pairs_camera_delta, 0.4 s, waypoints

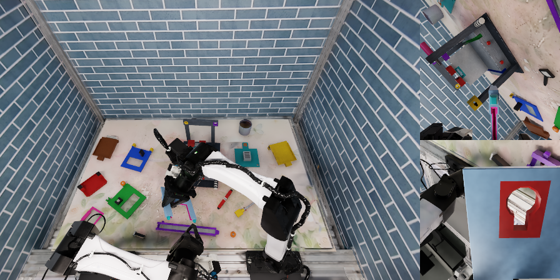R -140 213 678, -56 77 31, 76 33 56, 23. L -63 293 646, 9 -33 94, -57 76 32, 36. Camera 875, -2 -63 -78

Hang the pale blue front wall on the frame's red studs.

R: grip=-23 | L: position x=+6 y=-20 z=+59 rotation rx=-0.4 ry=+0.3 rz=-1.0 grip=-1
